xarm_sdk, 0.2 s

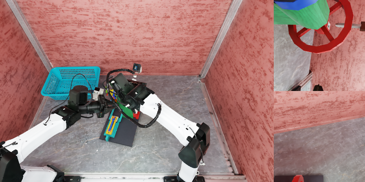R 379 -74 320, 86 -22 -47, -24 -97 1, 50. L 305 33 244, 33 -87 -35, 13 -33 94, 0. Camera -123 -66 882, 63 -1 -78, 0 -100 1
right.set_servo_cartesian([379.0, -74.1, 320.3, 179.2, -62.1, -13.4])
right.set_gripper_position(440)
left.set_servo_cartesian([304.6, 32.6, 243.8, 110.6, 0.3, 20.9])
left.set_gripper_position(0)

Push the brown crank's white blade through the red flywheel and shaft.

right.set_servo_cartesian([375.9, -72.7, 315.7, 179.3, -63.6, -13.0])
right.set_gripper_position(57)
left.set_servo_cartesian([304.8, 32.7, 243.8, 110.6, 0.3, 20.9])
